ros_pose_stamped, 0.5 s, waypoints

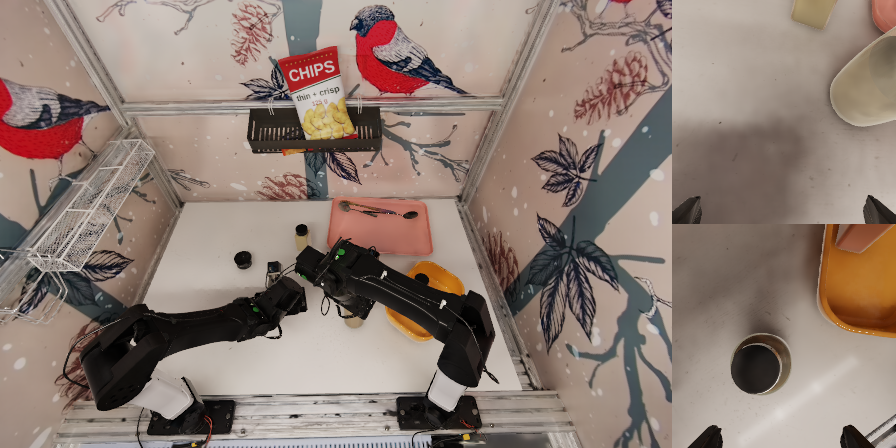R 222 -106 181, 26 -24 -93, -59 -81 4, 62. L 298 92 65, 70 -7 -71, 4 -99 14, 86. Camera -124 -55 883, 65 0 -76, -2 -100 -1
right_pose: {position: {x: 0.2221, y: -0.1055, z: 0.1812}, orientation: {x: 0.935, y: -0.303, z: 0.166, w: 0.076}}
right_gripper: {position: 0.0618}
left_pose: {position: {x: 0.2985, y: 0.0916, z: 0.0648}, orientation: {x: 0.924, y: 0.045, z: 0.376, w: 0.057}}
left_gripper: {position: 0.0864}

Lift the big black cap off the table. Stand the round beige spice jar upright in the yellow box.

right_pose: {position: {x: 0.2285, y: -0.1098, z: 0.1636}, orientation: {x: 0.938, y: -0.232, z: 0.239, w: 0.099}}
right_gripper: {position: 0.0714}
left_pose: {position: {x: 0.3433, y: 0.1408, z: 0.0809}, orientation: {x: 0.965, y: 0.112, z: 0.228, w: 0.059}}
left_gripper: {position: 0.0872}
